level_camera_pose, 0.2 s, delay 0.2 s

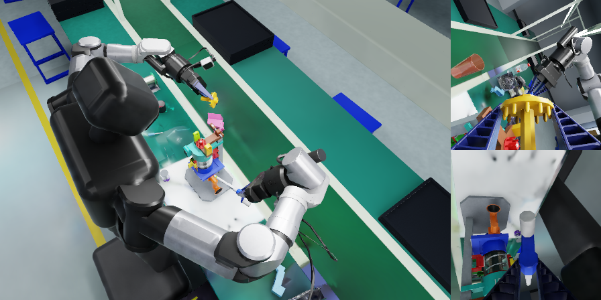R 53 906 405, -51 85 12, -58 -24 -77, 19. L -43 809 731, 74 12 -67, -21 -89 -40, 56. Camera 1228, 0 84 53, 100 0 0
R513727351449585512442476423019 L489702433574512433479411460056

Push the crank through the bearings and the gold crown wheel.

R513720354445581520428467439003 L484698424563519425462423448041
